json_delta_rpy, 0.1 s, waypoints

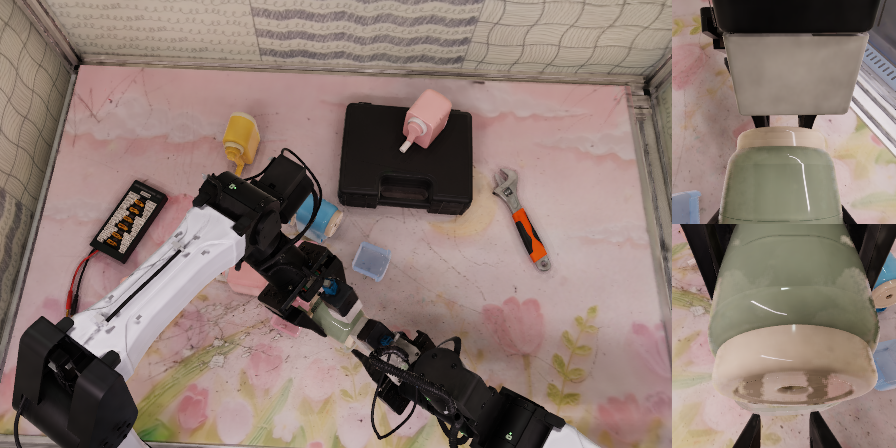R 186 -18 130, 46 69 -56, 83 -56 1, 29. L 224 34 175, -41 -61 -68, -83 56 0, 56. Camera 77 22 911, 35 1 -94, 5 -100 0

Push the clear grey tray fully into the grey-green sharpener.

{"right": {"position": {"x": 5.3, "y": 7.6, "z": 13.1}, "rotation": {"roll": 2.0, "pitch": -1.4, "yaw": 0.1}, "grip": 0.30}, "left": {"position": {"x": 0.0, "y": 0.1, "z": -0.1}, "rotation": {"roll": 0.0, "pitch": -0.4, "yaw": 0.3}, "grip": 0.16}}
